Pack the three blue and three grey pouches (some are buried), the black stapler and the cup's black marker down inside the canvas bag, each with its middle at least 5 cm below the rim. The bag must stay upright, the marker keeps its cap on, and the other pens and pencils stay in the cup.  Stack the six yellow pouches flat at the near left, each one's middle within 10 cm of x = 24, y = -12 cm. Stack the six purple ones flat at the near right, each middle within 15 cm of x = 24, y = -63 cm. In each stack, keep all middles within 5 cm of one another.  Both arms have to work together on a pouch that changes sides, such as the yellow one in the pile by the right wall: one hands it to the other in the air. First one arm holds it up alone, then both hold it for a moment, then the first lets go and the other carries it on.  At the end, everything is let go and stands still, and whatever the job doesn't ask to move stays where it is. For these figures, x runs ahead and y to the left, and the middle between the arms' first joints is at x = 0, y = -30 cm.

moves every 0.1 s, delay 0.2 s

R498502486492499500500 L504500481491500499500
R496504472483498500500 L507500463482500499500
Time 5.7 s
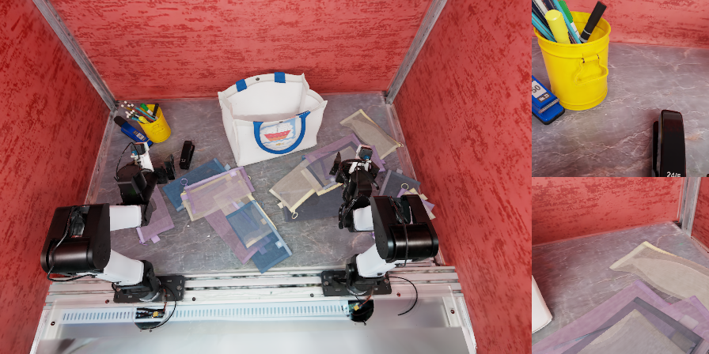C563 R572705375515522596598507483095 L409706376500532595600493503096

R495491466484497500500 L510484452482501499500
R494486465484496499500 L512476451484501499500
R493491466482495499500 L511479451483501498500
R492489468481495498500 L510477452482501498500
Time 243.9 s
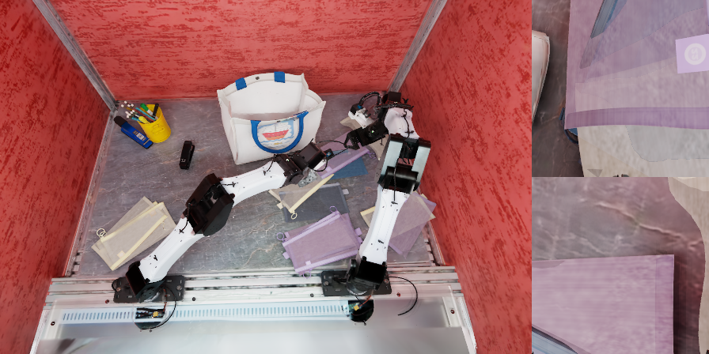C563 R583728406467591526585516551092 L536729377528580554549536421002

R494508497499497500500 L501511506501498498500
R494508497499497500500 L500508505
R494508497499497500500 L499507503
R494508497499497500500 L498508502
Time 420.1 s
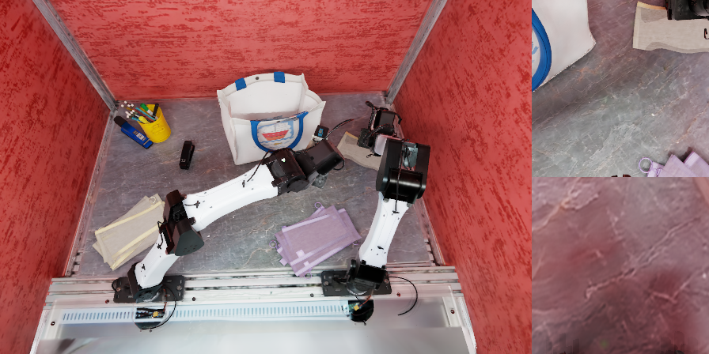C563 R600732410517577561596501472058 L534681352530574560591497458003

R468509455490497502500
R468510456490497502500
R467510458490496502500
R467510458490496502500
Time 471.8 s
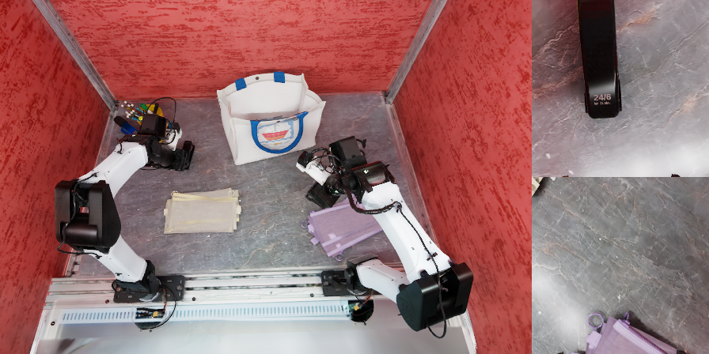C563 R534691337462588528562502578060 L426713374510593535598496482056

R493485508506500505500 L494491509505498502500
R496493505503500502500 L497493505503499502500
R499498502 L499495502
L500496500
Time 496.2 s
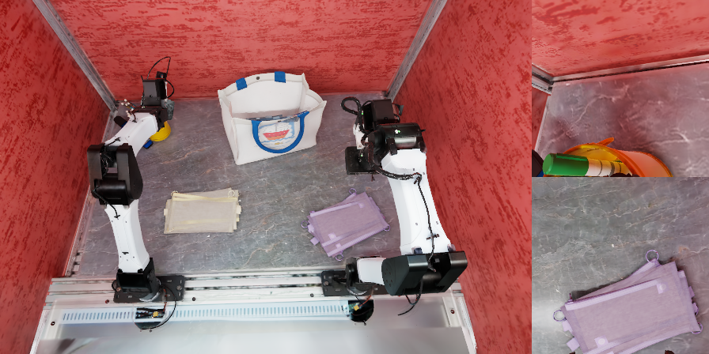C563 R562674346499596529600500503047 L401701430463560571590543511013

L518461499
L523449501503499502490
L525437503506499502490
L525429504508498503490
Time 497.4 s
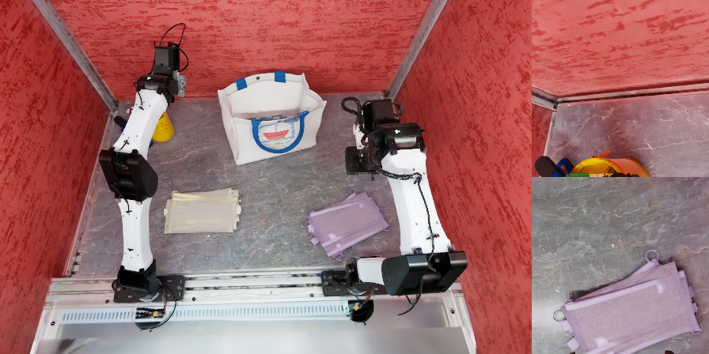C563 R562674346499596529600500503047 L418677432465561571591541509013

L500462502511498502490
L500462502511498501490
L501464502511499500490
L501469501509499500490
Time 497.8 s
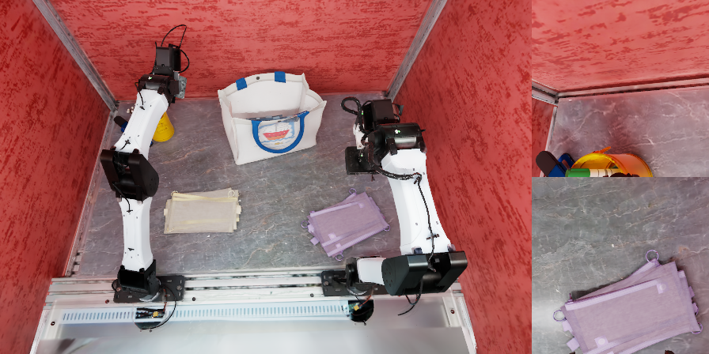C563 R562674346499596529600500503047 L417678432464561570590543510013

L500477499506500500490
L499483498504500500490
L499490498
L500498499
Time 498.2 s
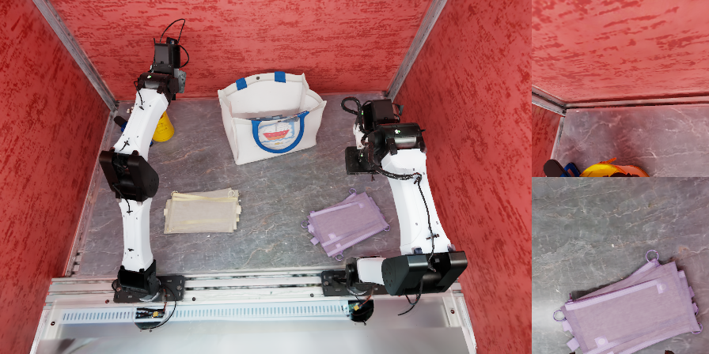C563 R562674346499596529600500503047 L418671433463555574590542514013

L500505499
L500509500497501501490
L500510500497501501490
L500509500497500500490
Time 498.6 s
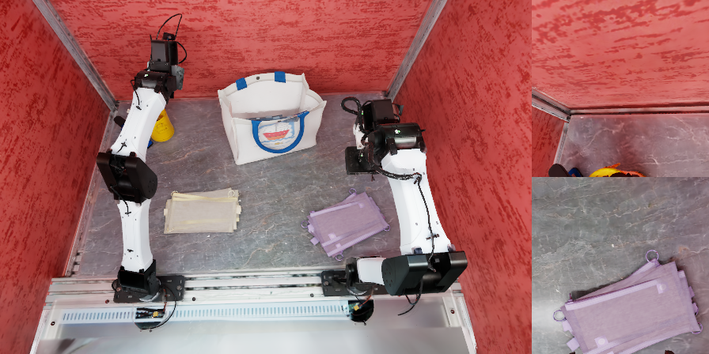C563 R562674346499596529600500503047 L417667432463553576590541515013

L500509500497500500490
L500508500
L500508500
L500507501
L500506501
L500505501
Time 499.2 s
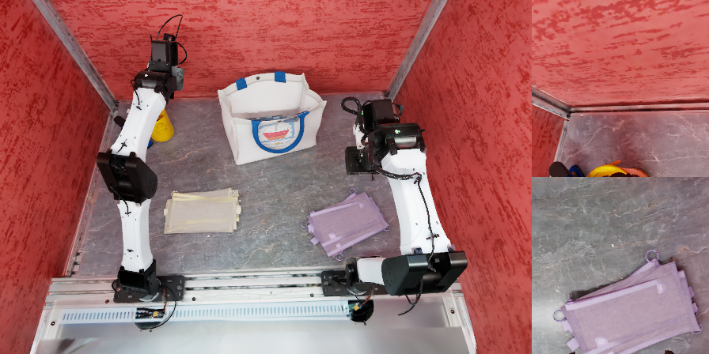C563 R562674346499596529600500503047 L417668432463554576590542515013

L501505502
L501504502
L501504502
L500504502
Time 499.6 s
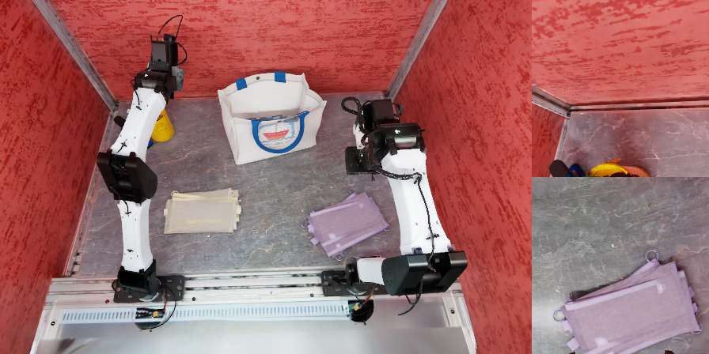C563 R562674346499596529600500503047 L417668432462554575590542515013

L500503501
L501502501
hold
hold
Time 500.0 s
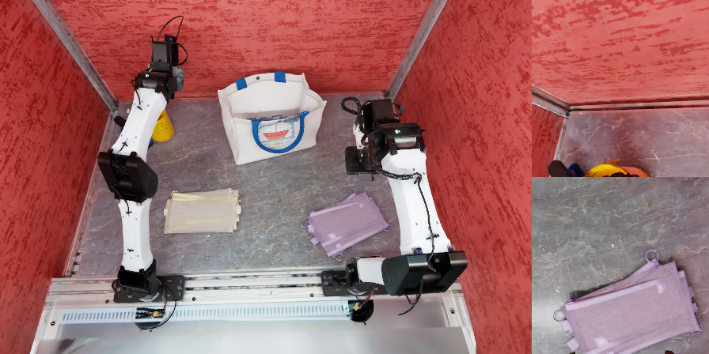C563 R562674346499596529600500503047 L417669432462555575590542514013

hold
L514490494500505501490
L528480489500510502490
L545463480502515501490
L557446472504519500490
L559429465508520497490
L555417461512520495490
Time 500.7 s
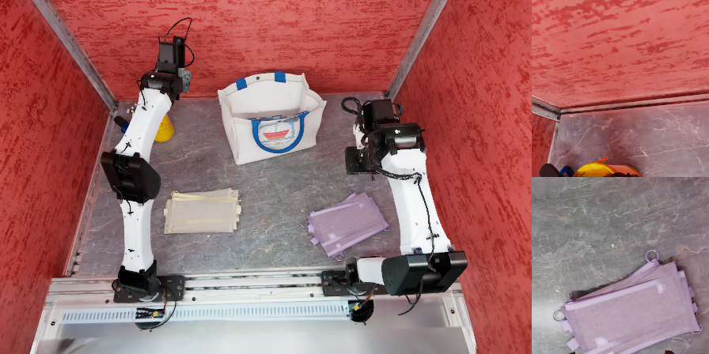C563 R562674346499596529600500503047 L429668430470556577590543503013

L551415460513519493490
L551421459513519491490
L555431459512521489490
L560437458511523488490
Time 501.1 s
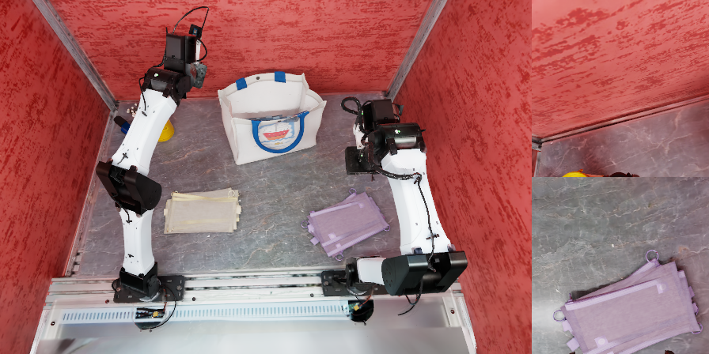C563 R562674346499596529600500503047 L447647421489548587592537490013

L566446460510525487490
L572453463509527486490
L576468472507527486490
L578477478506527485490
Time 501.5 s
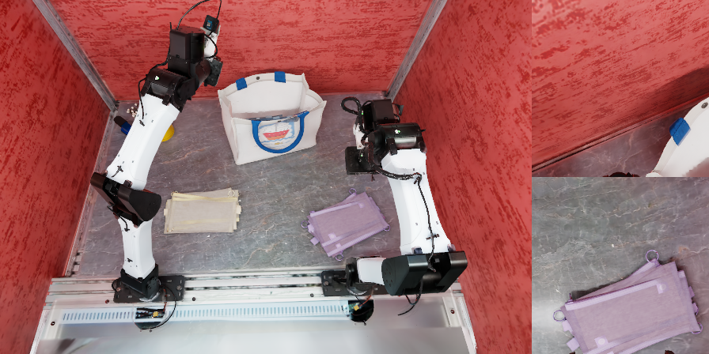C563 R562674346499596529600500503047 L465636412512543589591530473013

L575489486505525487490
L574505494503523489490
L568517498501520492490
L562518498501518493490
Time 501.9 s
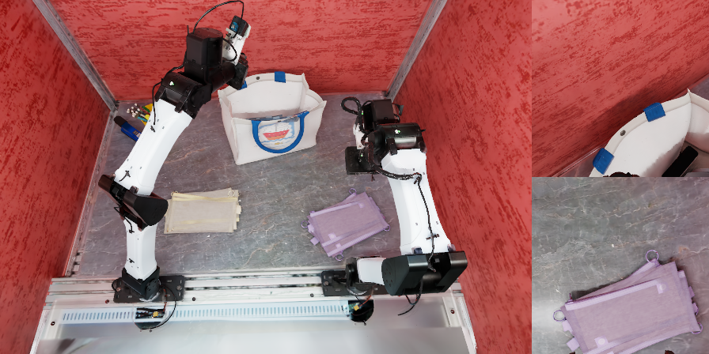C563 R562674346499596529600500503047 L491633406542537583583521449013

L549507496502515492490
L538494495504512491490
L525494502501509488490
L517500509498506486490
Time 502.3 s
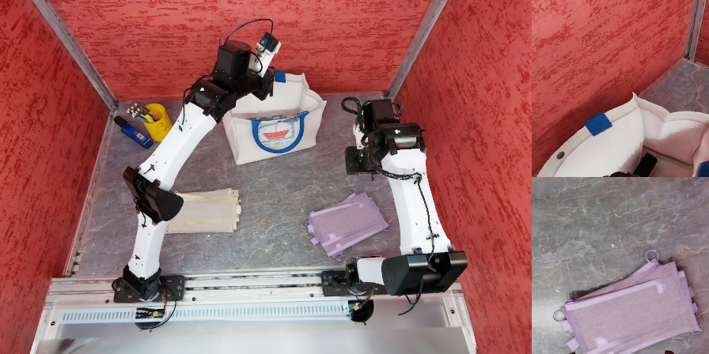C563 R562674346499596529600500503047 L506644406554539575576517437013

L512515520493508483490
L511528527489510481490
L502540533485512480490
L496543533483513480490
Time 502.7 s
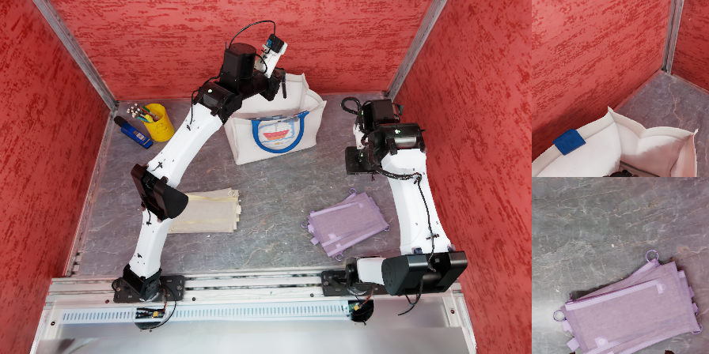C563 R562674346499596529600500503047 L512647408563535569572506431013

L489544524485510489490
L486541517489507497490
L484540508495504509490
L482543502498502518490
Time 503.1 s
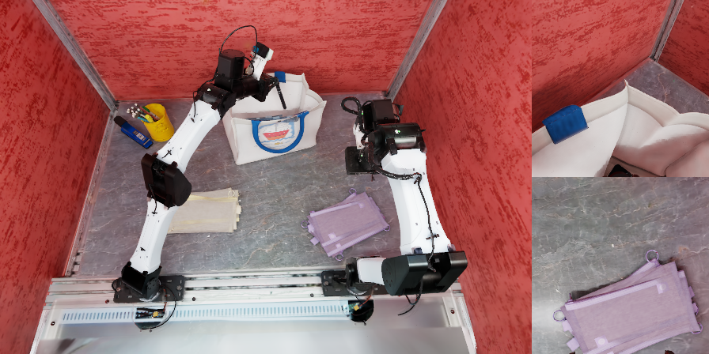C563 R562674346499596529600500503047 L507667421571540558568484429013

L481546496501502527490
L477550496502501533490
L476550493502501534490
L478547490502502534490
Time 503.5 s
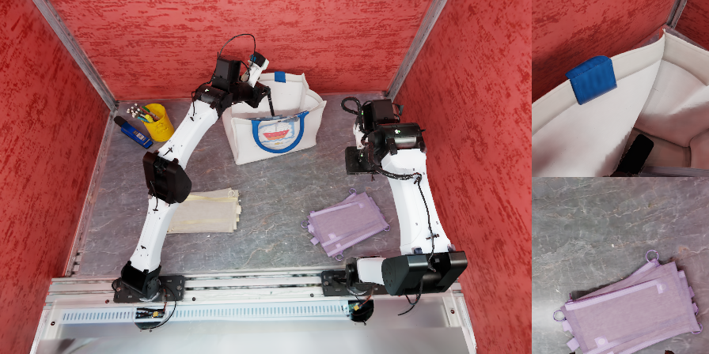C563 R562674346499596529600500503047 L500681422562554556570494428013

L483536488501503528490
L487527489501503522490
L492516492501503513490
L495510494500502508490
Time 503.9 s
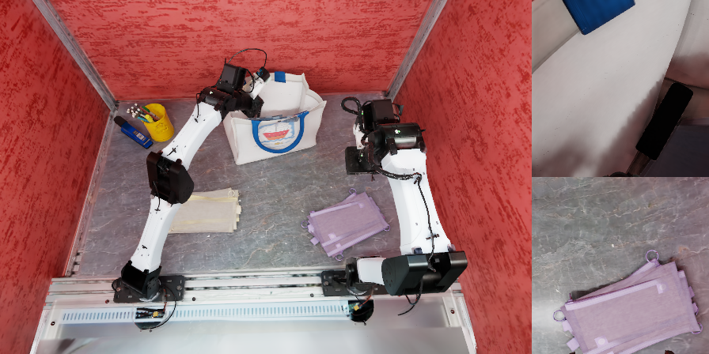C563 R562674346499596529600500503047 L496691421548567556568512428013

L497503495500501505520
L498498496501501504520
L498498496501501503516
L500497495500502503500
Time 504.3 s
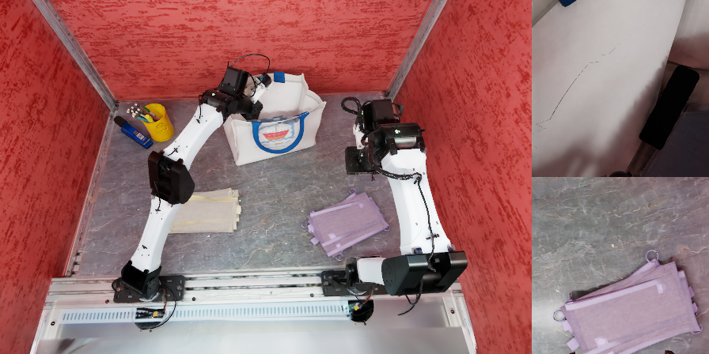C563 R562674346499596529600500503047 L494695420544571555567516427030

L500498494
L500498495
L501499496500501501500
L502498496
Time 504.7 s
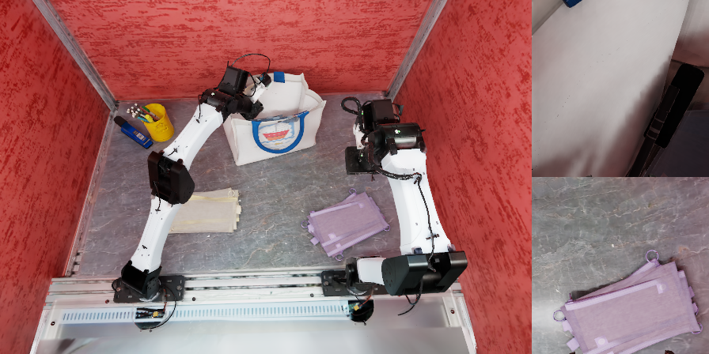C563 R562674346499596529600500503047 L494695420543571556566517427031

L499477499505501498500
L496456502510501495500
L492438502514501493500
L489419504517501491500
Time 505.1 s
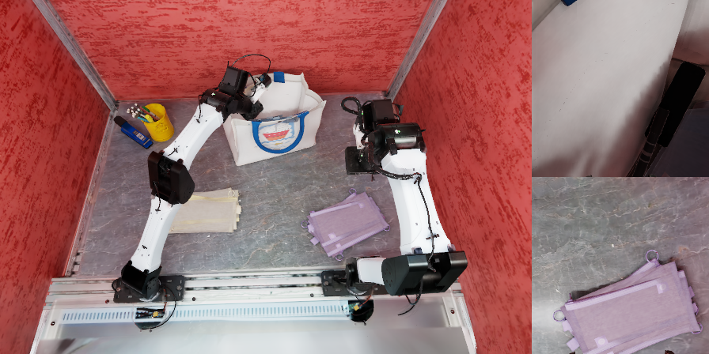C563 R562674346499596529600500503047 L494695420543571556566518427031

L486407503520501489500
L484405503521501488500
L479413495517500489500
L477421488515500489500
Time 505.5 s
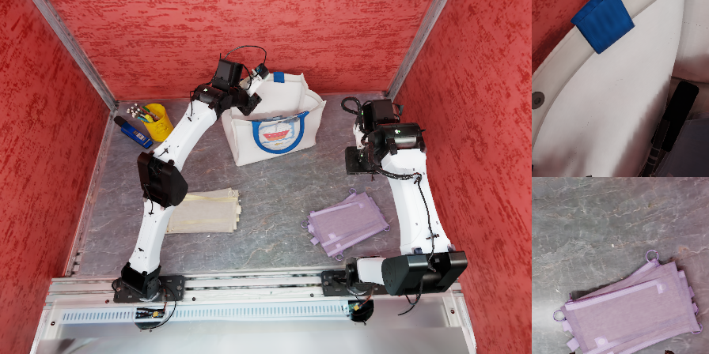C563 R562674346499596529600500503047 L492680419546563562566523428031

L481451472506500493500
L486476460499500496500
L493480454499500497500
L497476452502499498500
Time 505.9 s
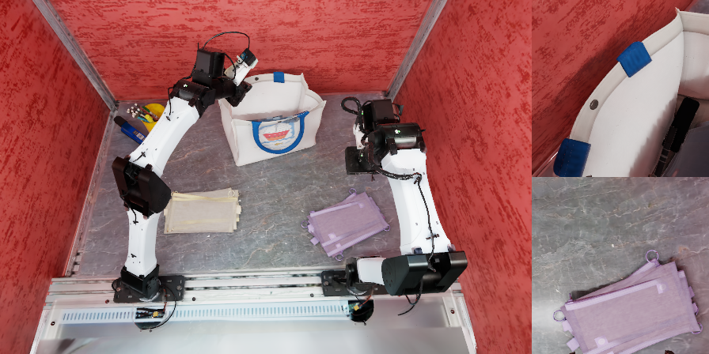C563 R562674346499596529600500503047 L485664414549556568568525431031

L484483444494494499500
L465491439485489500500
L448499439479484501500
L440508439476481502500
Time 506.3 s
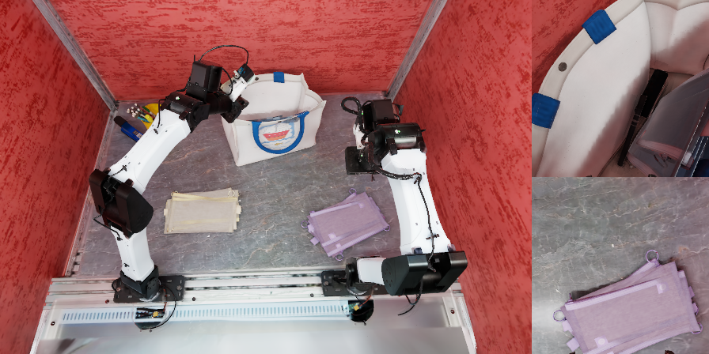C563 R562674346499596529600500503047 L483664396547562563566522428031

L438516439475480504500
L439520438475479505500
L440520437476479505500
L440519436476479505500
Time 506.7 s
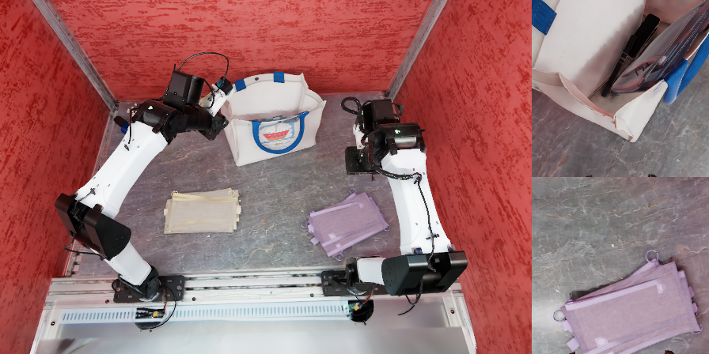C563 R562674346499596529600500503047 L468664377536576554576510436031

L440518435477478506500
L441518435477477507500
L445518438480478507500
L448517442482480506500
